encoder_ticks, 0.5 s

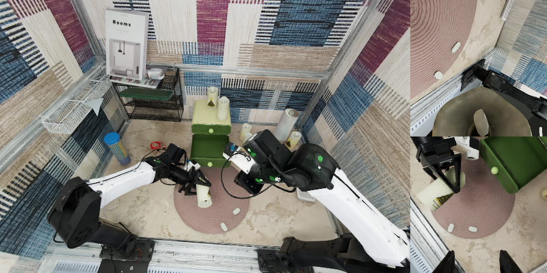R joints 52 74 99 -84 5 -5, 181 -100 318, 37 34 -86, 81 -58 11, 47. L joints -32 82 52 -26 56 -57, 203 20 162, -18 -87 -45, 25 -49 84, 52. Camera -99 6 817, 66 3 -75, 7 -100 1
2638,2894,3176,1095,2108,1994,47,1687,2984,2634,1756,2687,1402,52

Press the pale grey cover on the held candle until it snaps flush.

2447,2822,3120,1127,2069,2060,47,1573,3044,2635,2113,2351,1764,11
